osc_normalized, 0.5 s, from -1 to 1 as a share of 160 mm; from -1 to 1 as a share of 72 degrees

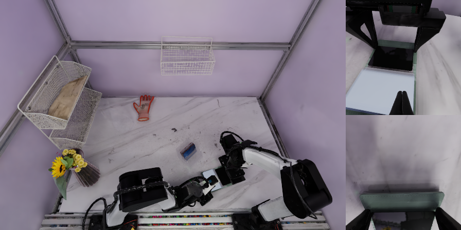R 210 -223 25, -1 -2 -100, -95 -31 2, 85. L 146 -132 26, 40 -81 -43, -90 -44 1, 0. Camera -114 67 889, 63 -2 -78, -1 -100 1

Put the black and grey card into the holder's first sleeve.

[-0.003, 0.013, 0.002, 0.001, 0.000, 0.002, -0.66, 0.003, 0.000, 0.000, 0.004, -0.001, 0.000, 1.00]
